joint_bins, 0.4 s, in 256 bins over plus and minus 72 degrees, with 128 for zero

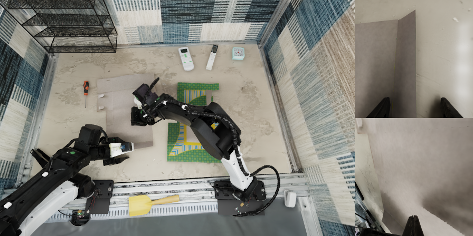R joints 50 127 90 -23 -30 48, 274 143 30, -11 65 -75, 11 -75 -66, 0. L joints -19 51 14 -25 28 57, 153 169 23, 22 -57 -79, -97 -18 -15, 58. Camera -11 -49 807, 37 0 -93, 1 -100 1

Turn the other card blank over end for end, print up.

128 128 127 128 128 128 1 128 128 130 126 127 128 157
